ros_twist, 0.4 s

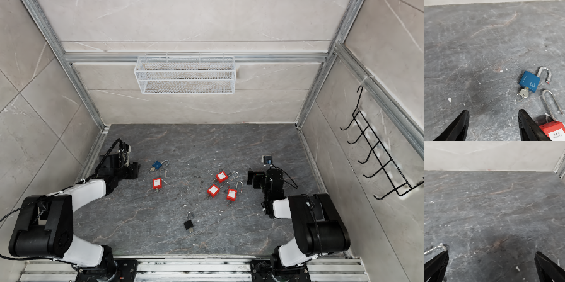R 380 -287 86, 90 2 -43, 2 -100 -1, 95. L 398 299 94, 74 -6 -67, -7 -100 1, 58. Camera -120 -65 880, 65 0 -76, 0 -100 0

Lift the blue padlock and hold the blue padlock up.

right_twist: {linear: {x: 0.000, y: 0.000, z: 0.000}, angular: {x: 0.00, y: 0.00, z: 0.00}}
right_gripper: {position: 0.095}
left_twist: {linear: {x: 0.063, y: -0.083, z: 0.014}, angular: {x: 0.18, y: 0.61, z: -0.37}}
left_gripper: {position: 0.058}
